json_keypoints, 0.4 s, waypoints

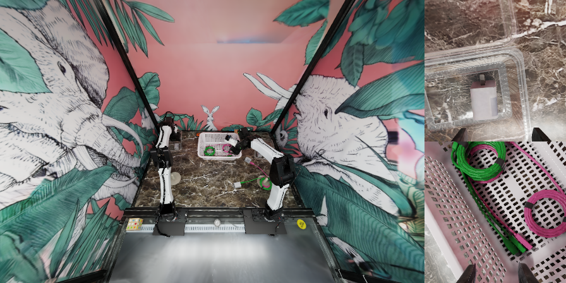R 412 -92 141, 24 48 -85, 84 -54 -7, 37. L 537 358 107, 26 -3 -97, 2 -100 4, 55. Camera -119 63 900, 63 -1 -77, 0 -100 2
{"right": {"points": [383.4, -149.7, 242.7, 387.7, -77.1, 143.1, 435.8, -107.7, 139.3]}, "left": {"points": [506.1, 361.1, 222.8, 538.1, 320.2, 108.3, 536.5, 395.0, 105.6]}}

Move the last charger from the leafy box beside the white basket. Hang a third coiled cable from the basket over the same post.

{"right": {"points": [433.7, -114.3, 215.6, 448.0, -53.1, 109.5, 490.5, -92.1, 108.4]}, "left": {"points": [517.9, 371.6, 186.4, 542.1, 336.8, 68.2, 535.5, 410.1, 68.2]}}
